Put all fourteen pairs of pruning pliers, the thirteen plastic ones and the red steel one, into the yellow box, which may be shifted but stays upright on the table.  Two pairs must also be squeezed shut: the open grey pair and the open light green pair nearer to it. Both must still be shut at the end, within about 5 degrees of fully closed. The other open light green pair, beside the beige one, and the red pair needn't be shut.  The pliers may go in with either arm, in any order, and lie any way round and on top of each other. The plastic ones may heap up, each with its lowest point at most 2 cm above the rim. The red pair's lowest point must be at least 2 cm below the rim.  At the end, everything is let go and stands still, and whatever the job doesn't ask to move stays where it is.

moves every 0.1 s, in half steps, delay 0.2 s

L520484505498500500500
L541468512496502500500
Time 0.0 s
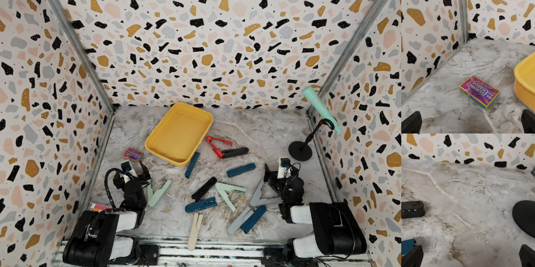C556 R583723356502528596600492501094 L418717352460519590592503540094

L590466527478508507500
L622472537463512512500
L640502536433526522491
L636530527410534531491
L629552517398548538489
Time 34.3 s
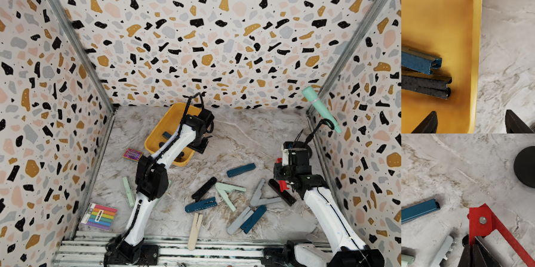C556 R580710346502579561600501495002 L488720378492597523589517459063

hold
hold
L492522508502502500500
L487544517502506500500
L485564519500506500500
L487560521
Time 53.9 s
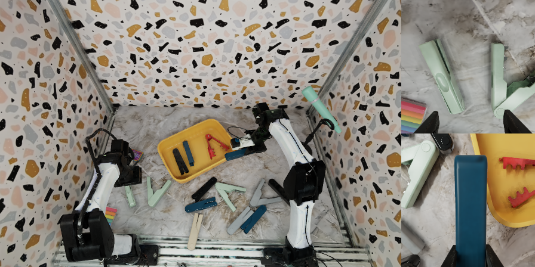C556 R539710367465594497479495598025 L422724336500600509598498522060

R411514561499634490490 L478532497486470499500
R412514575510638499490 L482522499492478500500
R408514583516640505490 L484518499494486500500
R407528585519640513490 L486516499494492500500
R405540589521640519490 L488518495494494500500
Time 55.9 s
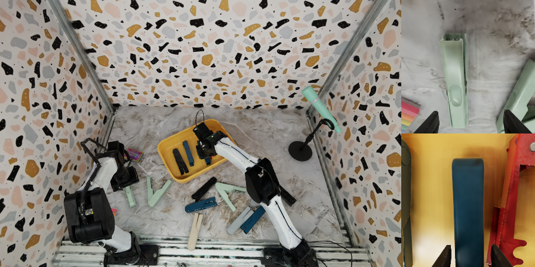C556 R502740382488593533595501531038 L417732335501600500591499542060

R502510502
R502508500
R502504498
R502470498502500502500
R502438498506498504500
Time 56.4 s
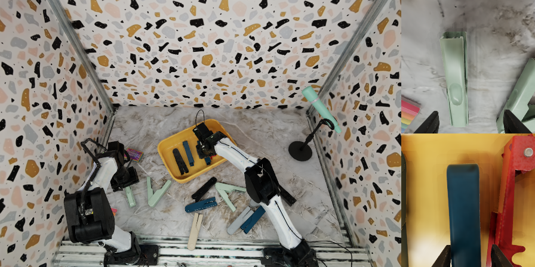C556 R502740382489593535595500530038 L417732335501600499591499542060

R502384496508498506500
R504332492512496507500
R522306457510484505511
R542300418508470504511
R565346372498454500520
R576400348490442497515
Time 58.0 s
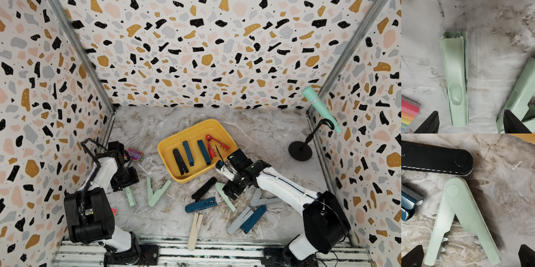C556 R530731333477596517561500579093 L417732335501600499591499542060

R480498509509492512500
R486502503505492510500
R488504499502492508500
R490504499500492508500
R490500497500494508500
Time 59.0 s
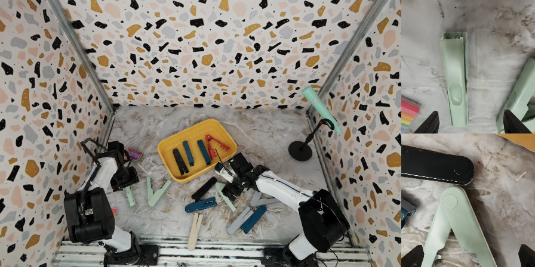C556 R529734335473594521559499581093 L417731335501600500591499542060

R492490496500494506500
R494492496500496504500
R496492498
R498492500
R498492500
R500492502
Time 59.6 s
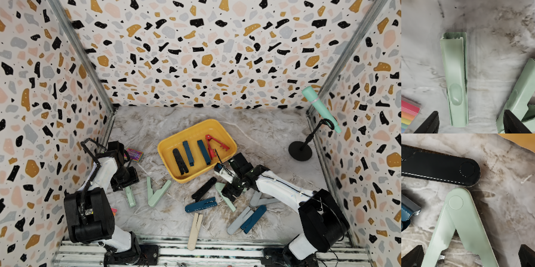C556 R528734335471594520557500582093 L417731335501600500591499542060

R500494502
R500494502
R500496502
hold
hold
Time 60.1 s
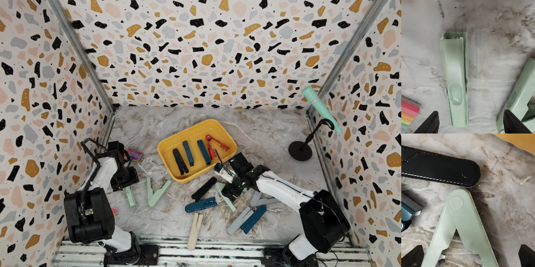C556 R527733335470593521557500582093 L417731335501600500591499542060

hold
R492500494 L486502493
R483502489 L471502486500504500500
R485502491 L473502487
R490502495 L485502489
R492514500 L498502492
R488526505 L500502492
R484538507 L502518494
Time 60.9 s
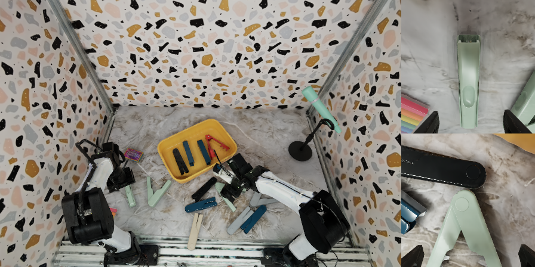C556 R526733334470593521557500582093 L413731334501600500591499542060

R484552507 L502532494
R490560505 L502546494
R492558502 L500552496
R492546502 L500550500
R494538500 L498546502
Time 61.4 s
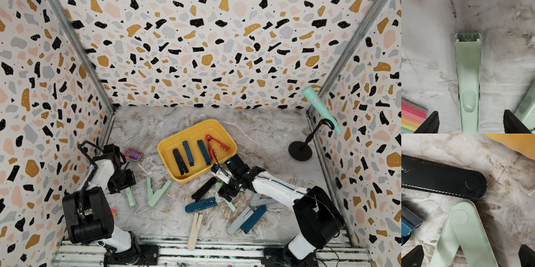C556 R524738336469593521557500582093 L413736333501600499591499541060

R496530498 L498534502
R500528496 L498528502
R502528494 L498518500
R502528492496500496500 L498514498
R504528492496500494500 L500512496
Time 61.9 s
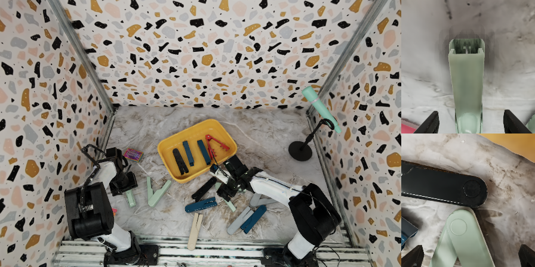C556 R523739337468592522557500582093 L413741334501600500591499541060

R504524492496500496500 L500512494
R502514496498502498460 L500512492498500500460
R500504498500502500460 L500510492498500500460
R500500500500500500460 L500506494498500500460
R500500500500500500460 L500504498500500500476
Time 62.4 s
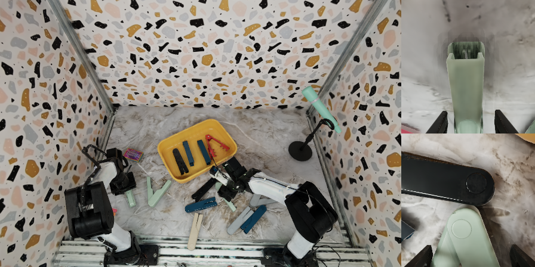C556 R523743336470593521557500582054 L413742334501600500591499540025

R500500498498500500460 L500504496500500500476
R502500498498500500468 L500504496498500500476
R502500498498500498469 L500504494
R502500498498500498469 L500504494
L500502496
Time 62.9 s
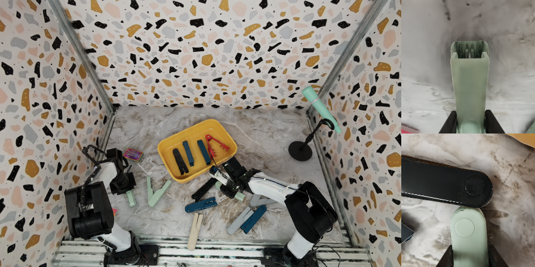C556 R523742336470593521557500582032 L413742334501600500591499540025

R502462498 L500464496
R502424498 L500426496
R500386500 L500388498
R494356506506500504490 L498358504
R496386504506500506490 L500384504506500502490
R502432498 L504428492
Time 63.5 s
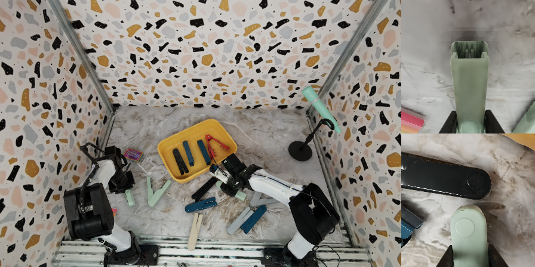C556 R523732336471594519557501582032 L413733334501600499591500540025

R508476492 L507466482
R506488494 L505476488
R500484502 L504476498
R496482506504500504490 L502476502
R496482506506500504490 L502478506
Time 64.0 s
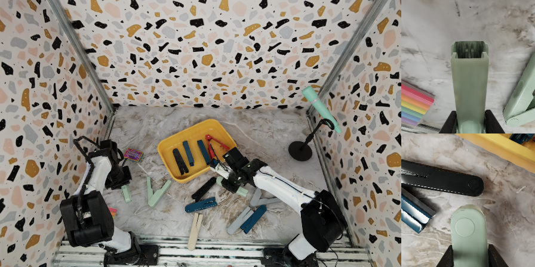C556 R523726335472594518557501582032 L413726333501600498592500540025

R494482506506500504490 L500480508506500502490
R494482506506500504490 L500486508
R496486506504500504490 L500492506
R496490506
R496494506
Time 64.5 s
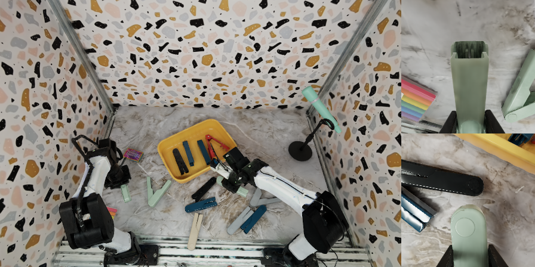C556 R523724335471594520557501582032 L413723333501600500592500540025

R496498504
hold
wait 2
R498470500
R498438500
R499416524
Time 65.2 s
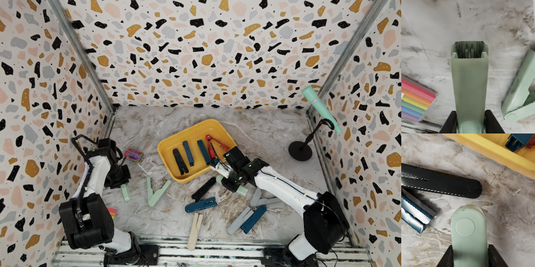C556 R523723336470593521557500582032 L413723333501600500591500541025

R502412544500502498490
R507450586499514490490
R513500619497526482490
R516540641495538478490
R520550649499546476490
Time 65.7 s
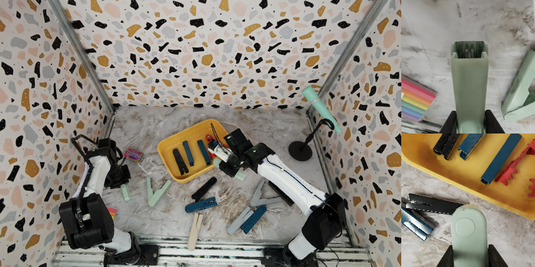C556 R518703354469590530563496578032 L413723333501600500591500541025

R518536655509550483490
R517524659519552489490
R517530661526552495490
R517542667532550498490
R517580635522538497490
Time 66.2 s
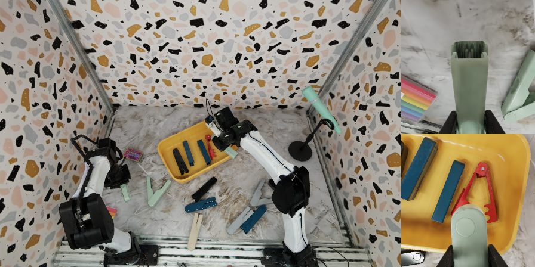C556 R517706383482588544579487559032 L413723333501600500591500541025

R516612601514526495490
R515624559498518492490
R512622533489512489490
R511604517487510489490
R513586511489508491490
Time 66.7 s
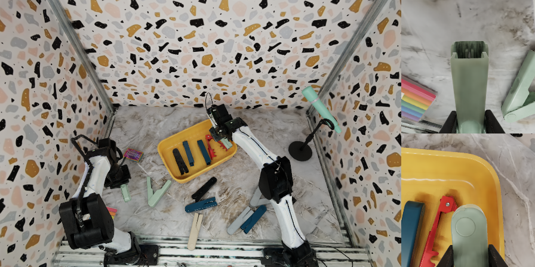C556 R518722400490585552587482546032 L413723333501600500591500541025

R514556505492506492490
R514536505496506492490
R514528505498506494490 L500466500
R514530503496506494490 L500432500
R516534501496506492514 L543428520
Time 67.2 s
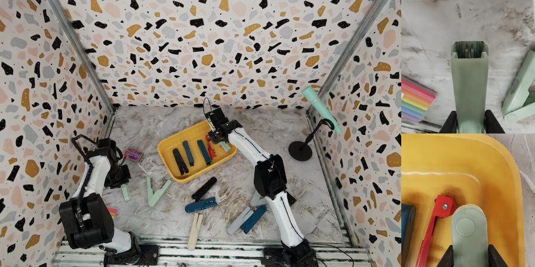C556 R518729401492587549587482546031 L413723334500600500591500541025

R516534501496506492514 L590446531
R514532499496504494513 L637480543494502496490
R512524499496504496500 L651502550492500496490
R508480500504502500500 L649508558498496498490
R506438500512500505500 L646502566502494500490
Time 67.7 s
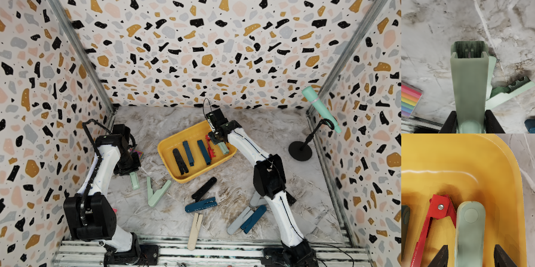C556 R519731401495587549587481545044 L431712345499600504594499534025

R504380496518498507500 L644500570504492502490
R502320496527496511500 L640500574506492504490
R540312458521496509500 L638504573506494504490
R580334418510496505500 L634508569508496504490
R617390375488494499505 L630520569510498503490
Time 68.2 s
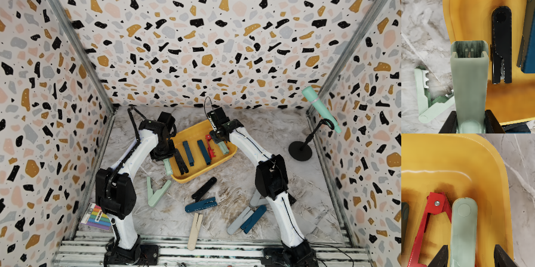C556 R520720400494585553588480543044 L464713363501600510596497529025

R627436365470492494505 L628530569512498503490
R623476359464486494507 L605566556508496504490
R618500347460482494505 L582598544502496506490
R617502335464480498506 L535616520492494508490
R613486340472478502500 L509614514491494511490
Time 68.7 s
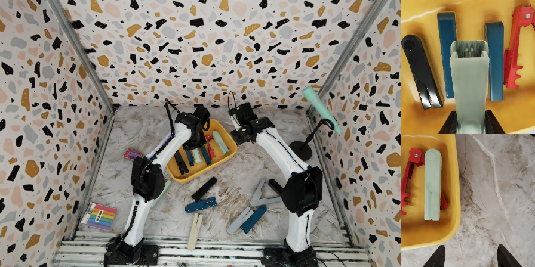C556 R548707378498591541588482544052 L492721376502598517596494526025

R612478344478478505506 L495588510492494508490
R610480346478476507500 L490572507494496508490
R606496346476474507506 L488550505496496506490
R604510346474474507500 L488534501496498506490
R594542351474472507505 L486524499
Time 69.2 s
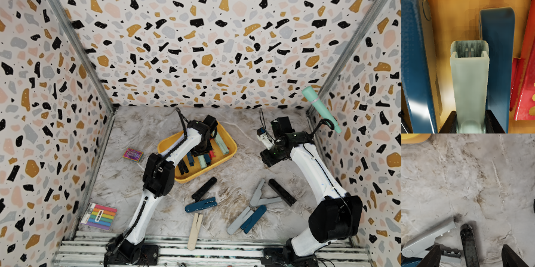C556 R578706348497597524587490549062 L495737377498599513596498528025

R584566357476472507500 L486520497
R550588389482472507500 L486520497496498504514
R524596425490472509500 L486520497496498504509
R500582468500476508500 L488516497496498504507
R490564493506480508500 L488510499
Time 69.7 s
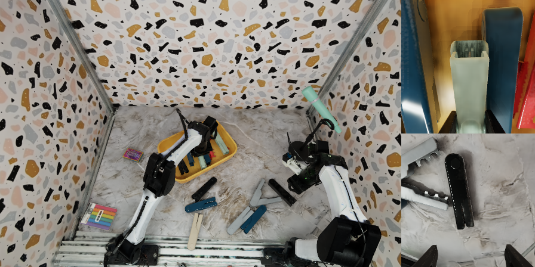C556 R596722324495600507584500554065 L495738377497599513596499528035

R488544507510486505500 L490474499502498500500
R486536507508490506500 L492438500508500496500
R484532503506492508500 L493390474510502495500
R484528499504492508500 L495342450510506493500
R484522497502492508500 L494334394502518496507
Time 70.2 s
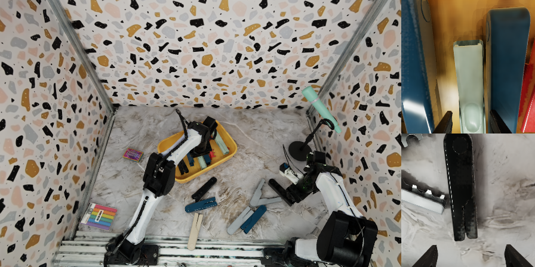C556 R596730325495599510582498558065 L494738377497599513596500528034

R484520493500492508500 L496352350494526500507
R483514491500494508500 L498402308486536505512
R481510489500494508500 L501444296480542505508
R481506487500494508500 L499470298482544501511
R481506487498494508500 L497472306486542497507
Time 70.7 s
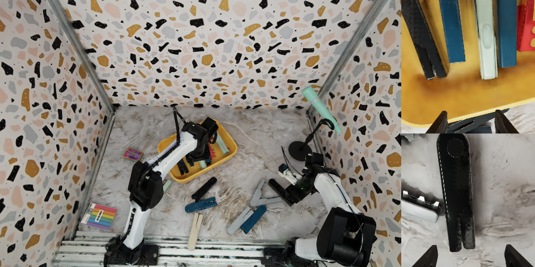C556 R597733326496599511581497558065 L492717351495599510599503515047

R481504487498494508500 L502470312489542491510
R481504487498494508500 L510470315493542484507
R483502487498494508500 L510484317493538482509
R487500491500496506500 L508498317491534484506
R492496494 L508528357493520486500
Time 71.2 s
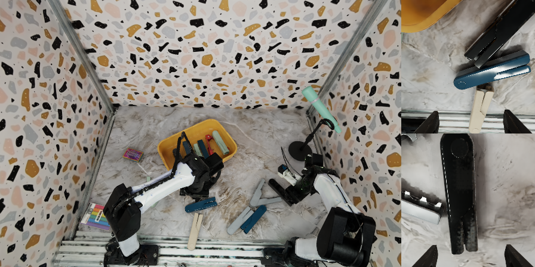C556 R595734325493599511581499559065 L489716312494600502599507485062

R496496496 L512550397495508486500
R498496498 L515558447497500486500
L519552479499496486500
L526532493499496484500
L526524495499498484500
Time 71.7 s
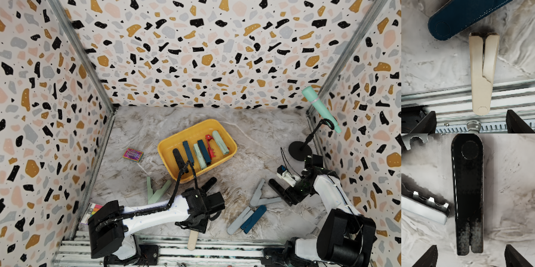C556 R594733324491599511580500560065 L487728293494600500597506476065

L522518493497500488500
L516516491497500490500
L513512489498502492500
L509510489496502494500
L509504489496502494500
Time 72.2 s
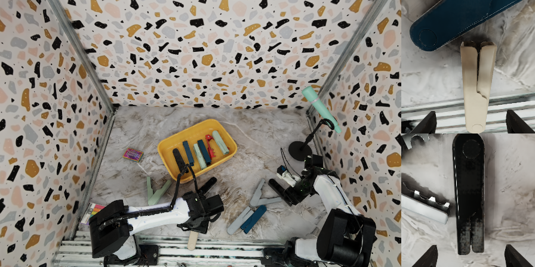C556 R594733324491599511580501560065 L489733293497600501597503477065

L509500489496502494500
L507496488496502494500
L505494488496502496500
L505494488496502496500
L505492488496502496500
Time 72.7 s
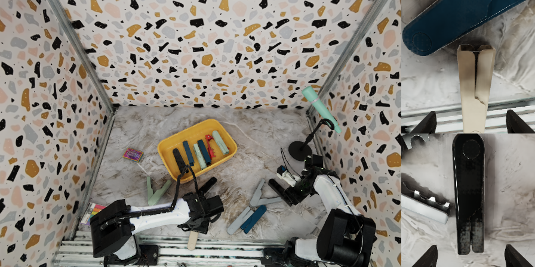C556 R594733324491599511580501560065 L489734294498600501597502477065

L503492488
L503494490
L502494494
L500494498
L500494500
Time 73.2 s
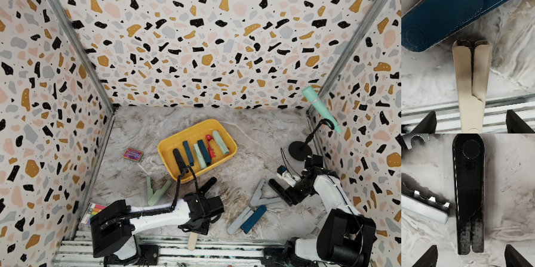C556 R594733324491599511580501560065 L490734292499600499597501476065

L500494500
hold
hold
hold
hold
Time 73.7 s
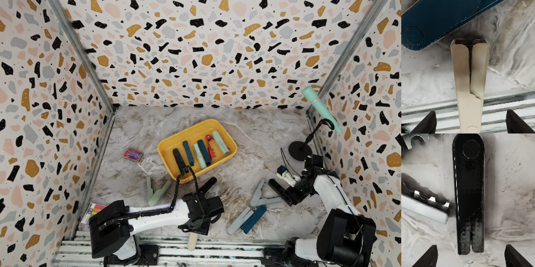C556 R594734324491599511580500560065 L489735292500600499597500476065

R504510494500498498500 L498522498
R505520488500496498500 L500544496500504500500
R503532490 L500542498
R502538498 L506530502
R502538508 L512530505
R501542512 L510538503
R501544510 L506546502
R501542510 L504546502
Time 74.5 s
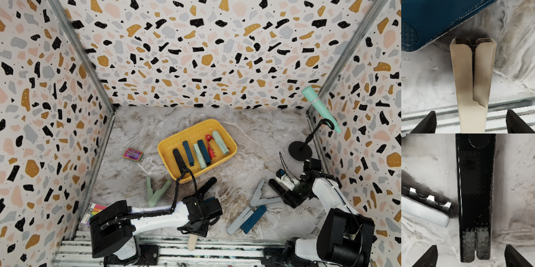C556 R594739322492599511580500561065 L489739291500600499597499476065

R501532510 L508538504
R501524510 L508530504
R500518506 L508522504
R498514504 L506518504
R498514500 L504516502
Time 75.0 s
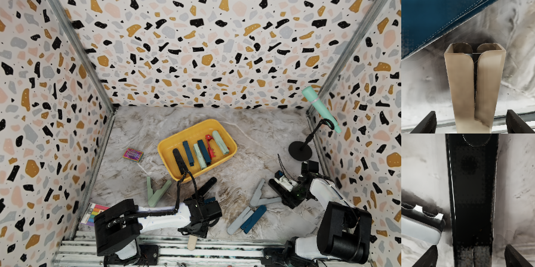C556 R595743324492599512580499561065 L489743291501600499597499476065

R498512498 L502516502
R498512498496498502460 L500516502500502502460
R498510498496498502460 L500514500500502502460
R498506498498498500460 L500508500500500502460
R498504500500498500472 L500504502500500500471
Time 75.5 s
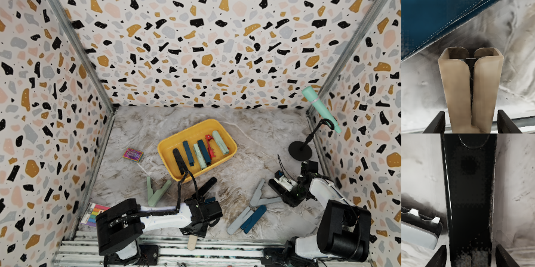C556 R595744324492599511579500561029 L490745291500600499597500475030

R498504500500498500472 L500504502500500500472
R498504500500498500472 L500504502500500500472
R498466500 L500468500
R498428500 L500430500
R498392500 L500394502
R502364504 L504364502
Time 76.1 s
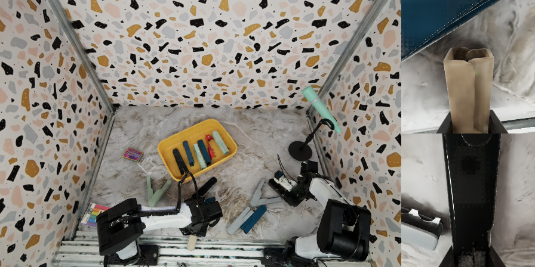C556 R594743323491599509579501561028 L489744291499600499597501475029

R500396498 L496390500
R497440482 L484432495
R495476474492502502490 L473470491496500508490
R495482482 L478480493496500508490
R498482492 L488480497
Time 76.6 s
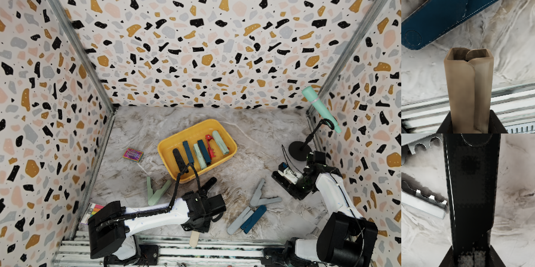C556 R595728324492599510579500562028 L491729292500600499597499475029

R500482498 L494480498
R500482500 L498482500
R502482504 L502484502
R502486506 L502490500
R502494504 L502492500
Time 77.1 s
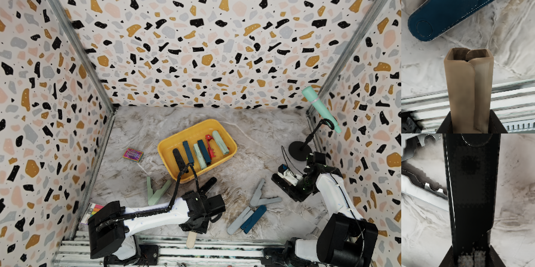C556 R594727323491599510579501561028 L490728291498600499597502475029

L502496500
hold
hold
hold
R500468502 L502464500
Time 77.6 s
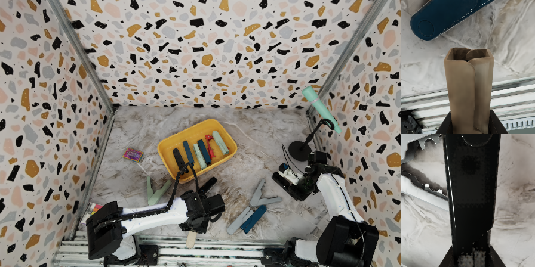C556 R594726324492599511579500561028 L490727291499600499597501475029

R500434502 L502428500
R475414519 L490418543502494498490
R448414531 L471430584500490500490
R403450549494502504490 L445468629498470506490
R379486567492508504490 L436494652495458510490
R368512579490516505490 L443512659493448510490
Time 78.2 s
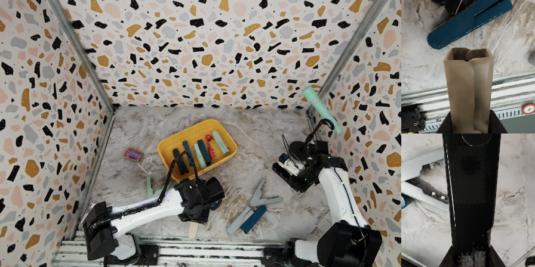C556 R585710333492598515577496564028 L488712307505600502599496487029

R369516591494522504490 L449518663492444508490
R371508603502526504490 L451518665496440506490
R370504611508526504490 L451514667496436504490
R368504613508524504490 L451526665496434504490
R368508613508524504490 L451536665494430506490
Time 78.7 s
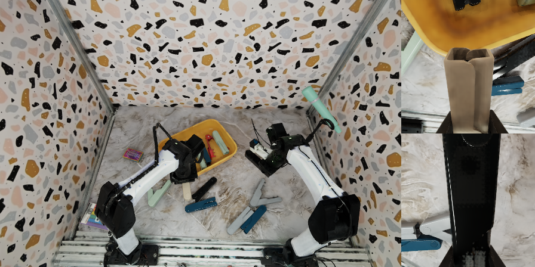C556 R559711348490599512579500561028 L479712339503600501597497524029

R370512611510522505490 L452568645492434506490
R370516605515522509490 L455592629492438506490
R371524601515520509490 L464614580490456507490
R369530603517518511490 L479620551494470506490
R397566588510514507490 L489606527498484504490
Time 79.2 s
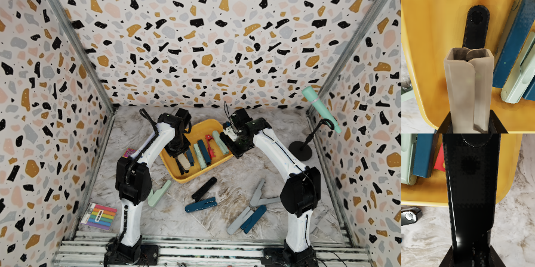C556 R530711370486597521584500554028 L471722369502600500580498560029

R425602564504510502490 L495594516500490504490
R466620538494508494490 L497570512500494504490
R483618527487506491490 L497552512500496504490
R493594524492504492490 L494540508
R497574518494504494490 L492538502496496504490
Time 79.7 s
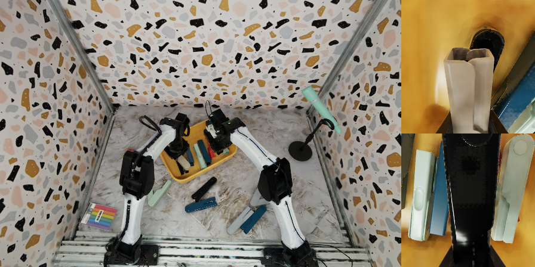C556 R516727379487597520587502550028 L470732371502600500577498564029

R501548512 L492538500496496504514
R499530512 L492538498494496506514
R499520512 L490534499494496504513
R499518512 L492524498496498504500
R499518512 L494510498
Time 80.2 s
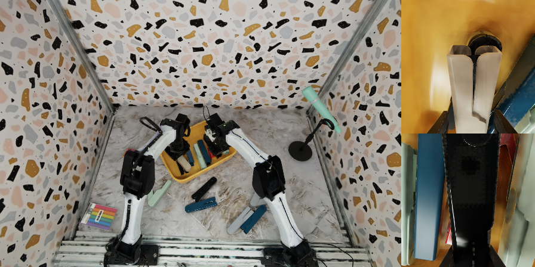C556 R515734380489598517587502548028 L470736372502600500576499565042

R499518512 L496500500
R499518512 L496496502
R498514508 L498494500
R500508506502500498514 L498460500
R498500504502500500514 L500426500
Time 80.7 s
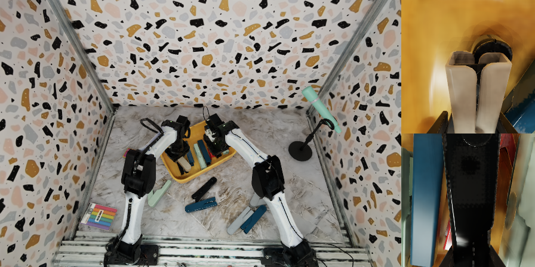C556 R515737381489598517588501548028 L470737372500600499576500565042

R500500502502500500513 L505380482500506500500
R500500500 L510350461500510500500
R502468496504500502500 L519382407496548502505
R504436494508500506500 L529406368496584502505
R519386483510504505500 L540436350498614500507
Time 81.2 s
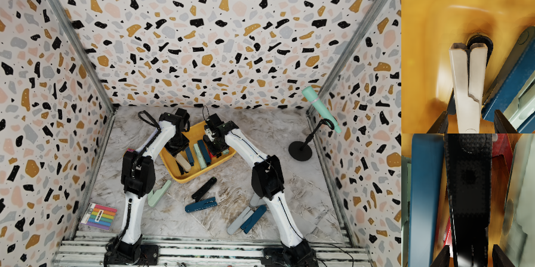C556 R515736382489598519588500548041 L470721368500600500581500559045

R532338470510510505500 L547456363500628498500
R567322442508520506506 L544472383502634496506
R596332421504530504506 L544482395504636494500
R631380397496536498506 L544486397506638492507
R648426390488540495500 L546486397505640490505
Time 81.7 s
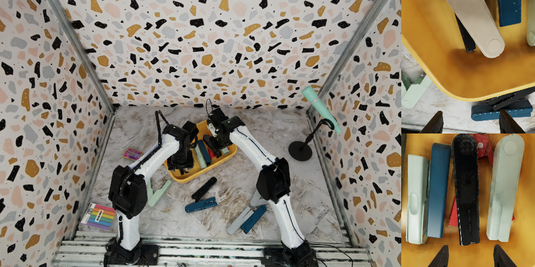C556 R523713375488596525591501541047 L477717341497600495599503487054

R652468384488540495506 L547494399505640490507
R646488384492540496500 L547504401505638490500
R642490384500538498506 L543528412505626490505
R636480394508538502500 L540546422505616490500
R635482401512536503505 L533552452505584488500
